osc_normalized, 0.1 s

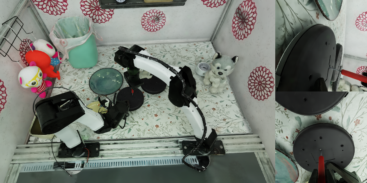R 299 31 114, 2 3 -100, -89 -46 -3, 9. L 248 72 45, 84 -31 -44, 40 -20 90, 0. Camera -198 -1 832, 55 1 -84, -1 -100 -2

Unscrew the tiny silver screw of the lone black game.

[0.010, 0.029, -0.006, 0.000, 0.000, 0.000, 1.00, 0.000, 0.000, 0.000, 0.000, 0.000, 0.000, 1.00]
